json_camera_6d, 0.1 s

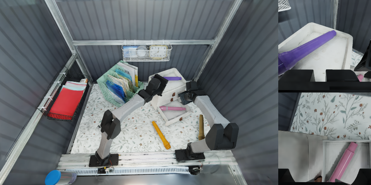R 329 58 876, 16 9 98, 40 91 -15, 42. L 178 -21 834, 65 -33 68, 72 55 -42, 0. Camera 899, -1 -62 -79
{"right": {"position": [0.329, 0.058, 0.876], "rotation": [0.904, -0.414, -0.105, 0.398, 0.906, -0.147], "gripper": 0.042}, "left": {"position": [0.178, -0.021, 0.834], "rotation": [0.238, -0.768, -0.595, 0.718, 0.551, -0.425], "gripper": 0.000}}

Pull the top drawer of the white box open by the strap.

{"right": {"position": [0.327, 0.066, 0.858], "rotation": [0.666, -0.735, -0.127, 0.737, 0.675, -0.039], "gripper": 0.043}, "left": {"position": [0.175, -0.001, 0.856], "rotation": [0.275, -0.794, -0.542, 0.722, 0.543, -0.429], "gripper": 0.000}}
